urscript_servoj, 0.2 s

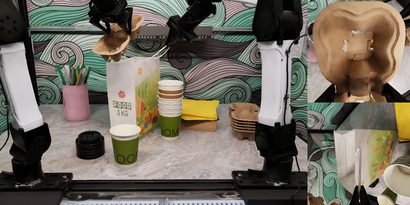R joints 27 97 106 -58 -20 61, 363 -55 327, 41 59 -70, -28 -65 -71, 4. L joints -42 83 110 -76 -13 -12, 272 103 378, 61 -27 -74, -43 -90 -3, 73. Camera -586 6 403, 96 -1 -28, -1 -100 0
servoj([0.4686, 1.6978, 1.8586, -1.0042, -0.3473, 1.0723]) # right
rq_move(245) # right
servoj([-0.7382, 1.4562, 1.9134, -1.3214, -0.2182, -0.2045]) # left
rq_move(56) # left

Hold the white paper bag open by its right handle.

rq_move(251) # right
servoj([-0.6907, 1.5510, 2.0232, -1.2379, -0.1788, -0.1626]) # left
rq_move(62) # left
